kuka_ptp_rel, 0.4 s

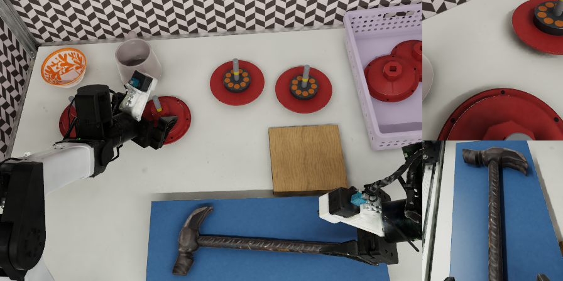R joints 17 64 50 -52 -50 -60, 185 -113 189, 1 80 -59, 100 -3 -2, 54. L joints -3 110 56 17 24 18, 477 217 64, 70 -44 -56, -53 -85 0, 90. Camera -3 -6 847, 46 11 -88, 6 -99 -10

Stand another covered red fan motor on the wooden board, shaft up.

R: GRIP(54.2)
L: PTP_REL {A1 0.05, A2 0.13, A3 -0.08, A4 0.00, A5 0.46, A6 0.36}
L: GRIP(28.4)
